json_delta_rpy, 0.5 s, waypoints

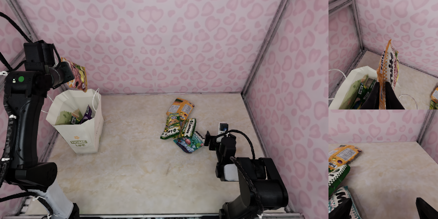R 383 -325 91, 94 -7 -32, -7 -100 1, 93. L 449 325 433, 82 22 -53, 35 -93 15, 11. Camera -116 -66 880, 64 1 -77, -1 -100 -1

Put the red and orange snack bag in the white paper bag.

{"right": {"position": {"x": 0.1, "y": 0.1, "z": 0.2}}, "left": {"position": {"x": -58.0, "y": 50.6, "z": -47.2}, "rotation": {"roll": 7.6, "pitch": 19.6, "yaw": -4.8}, "grip": 0.09}}
